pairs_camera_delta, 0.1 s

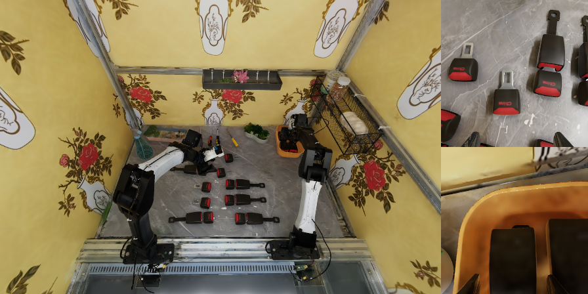R 402 -74 1138, -6 -1 100, 97 22 6, 57. L -34 88 906, 65 36 67, 18 79 -59, 63. Camera 899, 1 -63 -78

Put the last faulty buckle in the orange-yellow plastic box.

R: position x=+0 y=-24 z=-55 rotation rx=-0.5 ry=-0.1 rz=-0.6 grip=-1 | L: grip=+1
